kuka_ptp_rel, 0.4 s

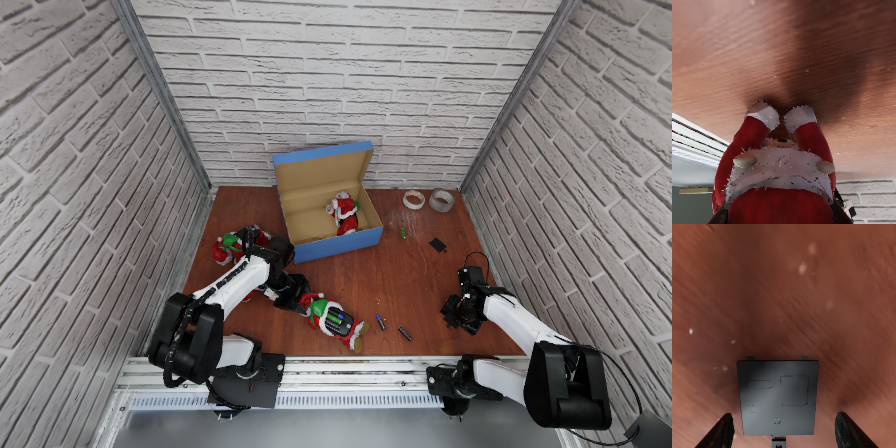R joints 2 68 29 -43 5 38, 181 -319 23, 12 -10 -99, -61 -79 1, 63. L joints -15 74 43 -58 35 -91, 163 161 91, -13 -56 -82, 97 -24 1, 46. Camera -135 83 886, 61 1 -79, 7 -100 4

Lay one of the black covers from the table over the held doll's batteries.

R: PTP_REL {A1 -0.09, A2 0.86, A3 -0.42, A4 1.26, A5 -0.02, A6 0.42}
R: GRIP(58.6)
L: GRIP(43.1)
